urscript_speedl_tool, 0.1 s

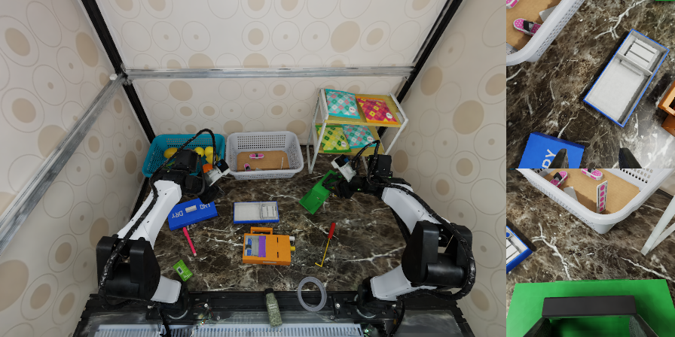R 307 705 515, -57 62 54, 69 1 72, 60. L -123 686 462, 51 78 37, 59 -1 -81, 37. Camera 875, 0 77 64, 100 0 0

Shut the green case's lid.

speedl(in_tool([-0.001, -0.001, -0.004, 0.00, 0.00, 0.00]), a=5) # right
rq_move(133) # right
speedl(in_tool([0.000, 0.000, 0.000, 0.00, 0.00, 0.00]), a=5) # left
rq_move(154) # left
